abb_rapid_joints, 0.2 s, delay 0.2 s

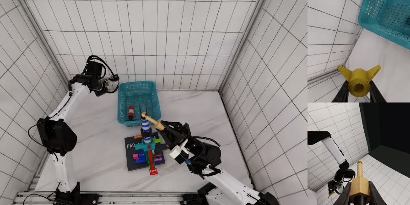R joints 30 54 22 75 -37 -37, 175 -89 403, 21 81 55, 26 -59 77, 26. L joints -11 118 121 -53 -13 55, 538 237 244, 65 9 -76, -65 -44 -61, 29. Camera -123 -60 886, 65 0 -76, 0 -100 0
T_ROB_R: MoveAbsJ [29.8,53.9,22.4,75.2,-36.8,-37.3], vmax, fine, tool0;
T_ROB_R: g_MoveTo 25.5;
T_ROB_L: MoveAbsJ [-11.5,118.1,120.8,-52.5,-12.7,55.1], vmax, fine, tool0;
T_ROB_L: g_MoveTo 29.3;

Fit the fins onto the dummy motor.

T_ROB_R: g_MoveTo 14.1;
T_ROB_L: MoveAbsJ [-11.7,110.0,123.3,-59.4,-6.2,48.5], vmax, fine, tool0;
T_ROB_L: g_MoveTo 17.7;
